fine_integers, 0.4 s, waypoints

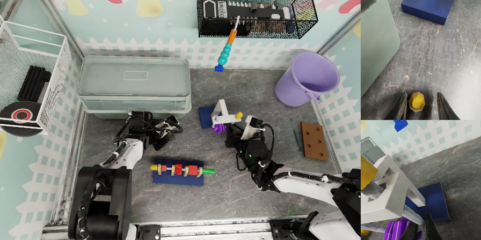R 389 -77 94, 93 24 -28, 10 -90 -43, 9. L 379 171 25, 34 -63 -69, -87 -49 1, 37. Camera 127 179 750, 40 -8 -91, -4 -100 7
38869,-7730,9396,-22123,2336,-15569,873,37947,17058,2460,22161,-12972,9373,3652

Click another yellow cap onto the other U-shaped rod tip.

38888,-7713,9397,-22126,2349,-15556,0,38428,17276,1655,22486,-13019,9407,3670
